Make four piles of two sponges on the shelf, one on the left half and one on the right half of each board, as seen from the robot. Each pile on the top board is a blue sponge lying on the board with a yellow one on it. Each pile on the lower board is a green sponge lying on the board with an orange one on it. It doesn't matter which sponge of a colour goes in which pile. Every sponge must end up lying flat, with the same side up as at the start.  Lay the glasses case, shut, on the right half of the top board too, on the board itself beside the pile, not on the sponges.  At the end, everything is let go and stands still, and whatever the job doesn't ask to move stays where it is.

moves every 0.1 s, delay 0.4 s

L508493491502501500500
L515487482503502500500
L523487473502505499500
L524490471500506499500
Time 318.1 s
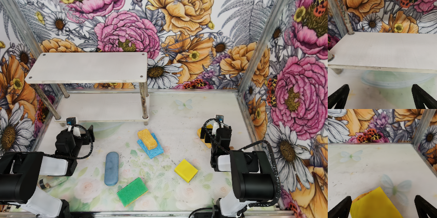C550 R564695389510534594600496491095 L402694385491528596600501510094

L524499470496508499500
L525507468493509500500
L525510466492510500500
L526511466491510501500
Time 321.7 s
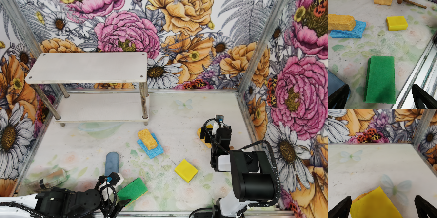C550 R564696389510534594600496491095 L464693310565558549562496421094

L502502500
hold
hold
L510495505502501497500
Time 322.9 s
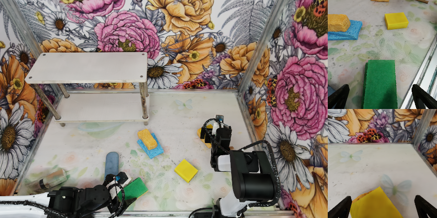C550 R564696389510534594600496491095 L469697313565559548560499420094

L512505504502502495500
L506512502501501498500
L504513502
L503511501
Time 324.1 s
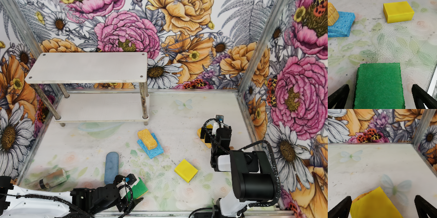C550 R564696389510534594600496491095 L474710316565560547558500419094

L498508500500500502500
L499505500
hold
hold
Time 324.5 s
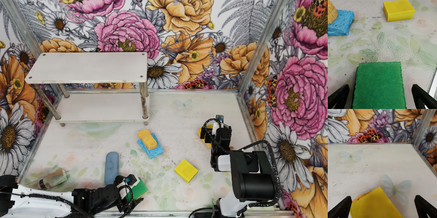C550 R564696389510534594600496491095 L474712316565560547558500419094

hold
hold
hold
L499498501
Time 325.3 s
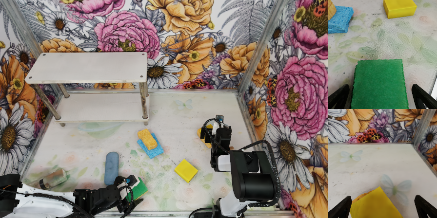C550 R564696389510534594600496491095 L474713316565560547558501419094

L497500499
L497501499
L497502499
L498502499
L498502500
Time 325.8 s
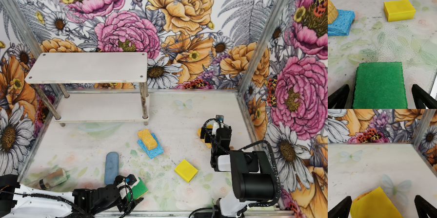C550 R564696389510534594600496491095 L474711317565559547558500419094

hold
hold
hold
hold
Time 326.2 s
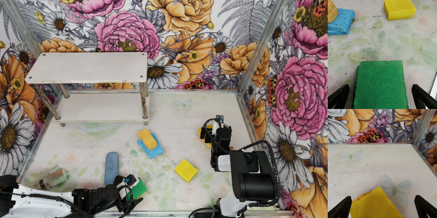C550 R564696389510534594600496491095 L474712316565560547558501419094

L501499500500500499460
L501499500500500499460
L501499500500500500469
L500499500500500500490
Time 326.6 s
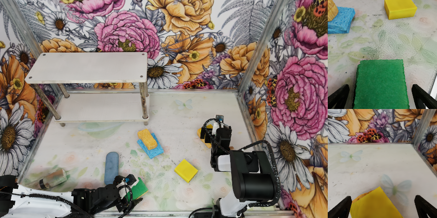C550 R564696389510534594600496491095 L473712316565560547559500419094

L501499500500500500493
L501499500500500500493
L500500500500500500493
L499483503501499498490
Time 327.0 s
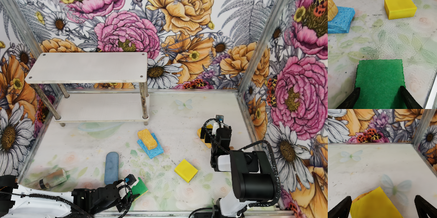C550 R564696389510534594600496491095 L473712316565560547559500419053

L498465506502498496490
L489457519502495495490
L480459531502492498490
L471480535501491504490
L470496531499493507490
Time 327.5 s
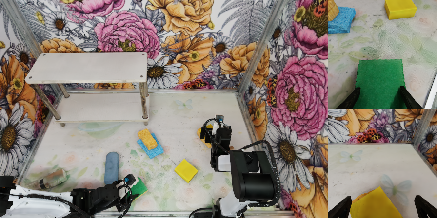C550 R564696389510534594600496491095 L472709317565559548560499420053

L479502520499497507490
L481499522500498505490
L483494525501498503490
L488491523
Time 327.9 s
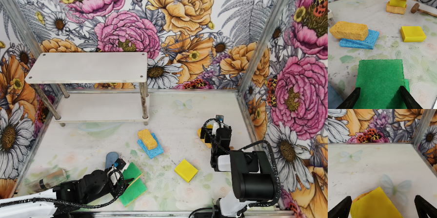C550 R564696389510534594600496491095 L466697328562553558570496429053

L489488525503499501490
L489486527504499500490
L491485525504499499490
L489482528505498498490
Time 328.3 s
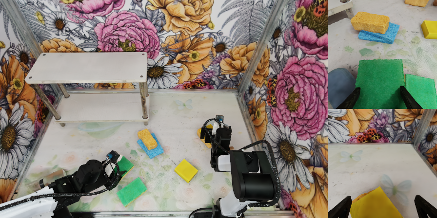C550 R564696389510534594600496491095 L456700336553558562577498436053

L489480532507498498490
L491479531507498498490
L490478534508498498490
L489477536509498498490
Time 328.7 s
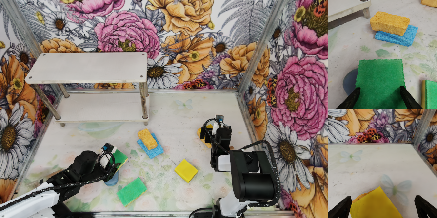C550 R564696389510534594600496491095 L449700344547560565581499442053

L487478536509497498490
L485478538509497498490
L485477539509497498490
L485477539508497498490
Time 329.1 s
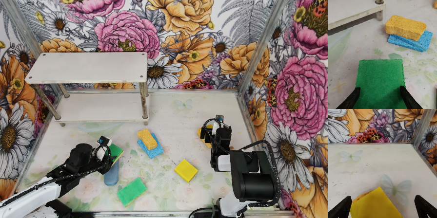C550 R564696389510534594600496491095 L442698353541560569586499449053

L485477540508496499490
L483478541508496499490
L483480538508496500490
L481481539508495500490
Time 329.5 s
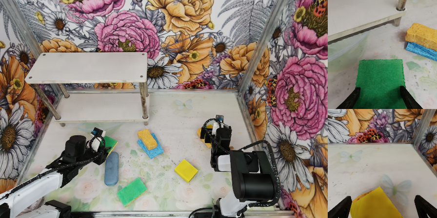C550 R564696389510534594600496491095 L435697362536559572590498457053

L480481541508495500490
L481481540508496500490
L480480541508495500490
L479481541508495500490
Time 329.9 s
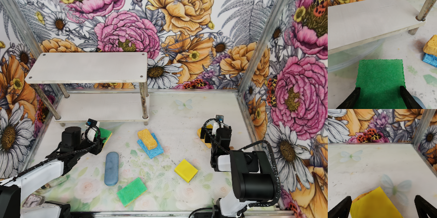C550 R564696389510534594600496491095 L428696372530558576594498465053

L482482538507495501490
L479483540507494501490
L478484541507493501490
L479485536506494501490
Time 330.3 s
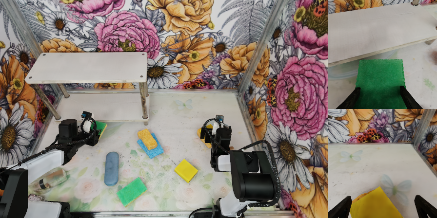C550 R564696389510534594600496491095 L419694383522557579597498474053

L477486537506492501490
L475485538506492500490
L480487533506493500490
L477487534506492501490
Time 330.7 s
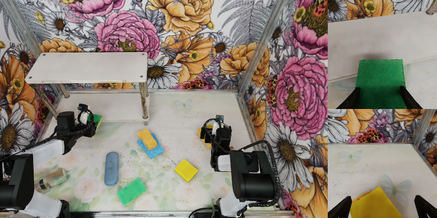C550 R564696389510534594600496491095 L412693393517556581598499481053

L477486536505491501490
L473485541506490501490
L472486541505490501490
L475491535504491501490
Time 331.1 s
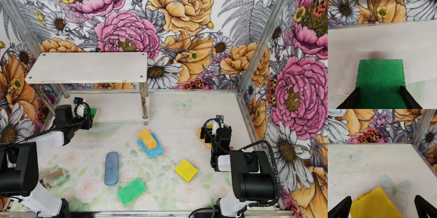C550 R564696389510534594600496491095 L406692401511555583599499488053

L478494532504492501490
L483498528504494501490
L486500525505495501490
L490504520505496501490
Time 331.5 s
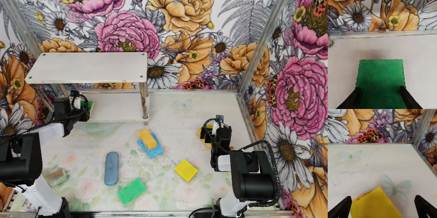C550 R564696389510534594600496491095 L398689412503552586600500497053

L493504516505497501490
L495499513506498501490
L496498511505499501490
L496499509505499501490
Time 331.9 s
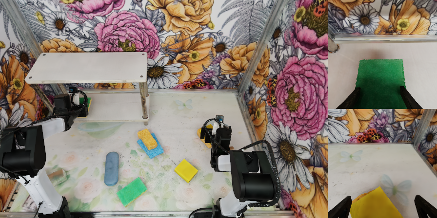C550 R564696389510534594600496491095 L395692417500552585600499501053

L497502508504499501490
L497504507503499501490
L497506505
L497507504
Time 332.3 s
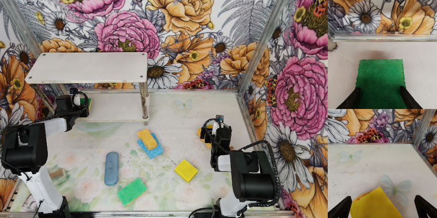C550 R564696389510534594600496491095 L394695419499551586600499502053

L497509503501499501490
L497509503
L498507503
L498504503
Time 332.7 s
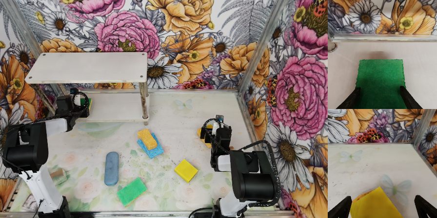C550 R564696389510534594600496491095 L394696420499551586600499502053

L498503503
L498503503
L498503503502499501504
L498502502
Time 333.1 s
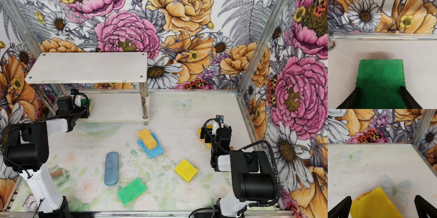C550 R564696389510534594600496491095 L394697420499551586600499502053

L499501501501499500490
hold
hold
hold
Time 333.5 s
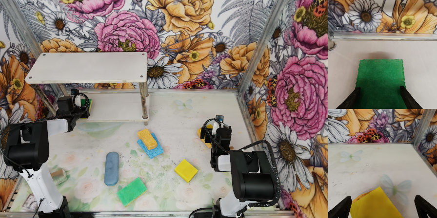C550 R564696389510534594600496491095 L394698420498551586600500503053

L500501500500500500504
L501501500500501500490
L501501500500501500540
L500501499499500500540
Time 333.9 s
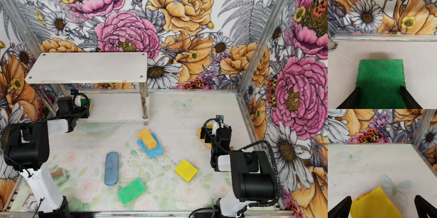C550 R564696389510534594600496491095 L393697421497550587600500503053

L500501499500500500528
hold
hold
hold
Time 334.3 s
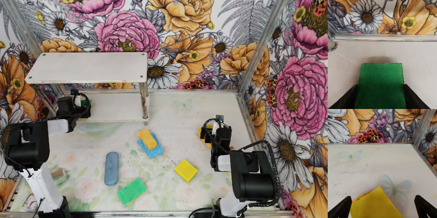C550 R564696389510534594600496491095 L393698421497550587600500503091

hold
hold
L500485497501500500500
L501473494503500500500
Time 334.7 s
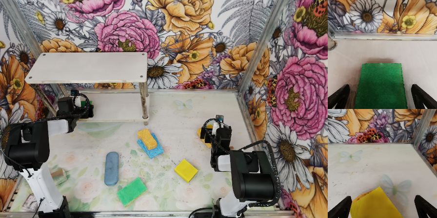C550 R564696389510534594600496491095 L393698420497550587600500503093

L506463487503499500500
L510454481504499500500
L519458478504497500500
L528470476502496500500
L536488475499496499500
L536498474498494498500
L532499475498492498500
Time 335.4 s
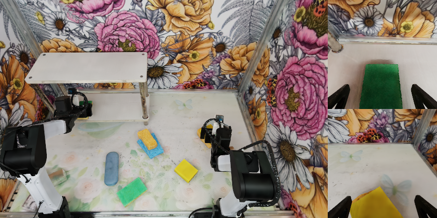C550 R564696389510534594600496491095 L394688417496546589600500505093

L530496475499491498500
L529492477501491499500
L528491476501490499500
L527495476500490499500
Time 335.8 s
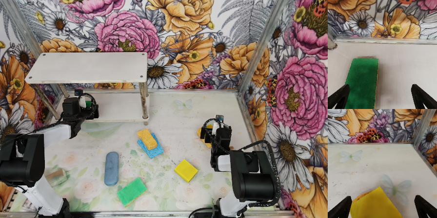C550 R564696389510534594600496491095 L406688410495547588600500506093

L526498476499490499500
L524503476498490500500
L523507476497490500500
L524507476497489501500
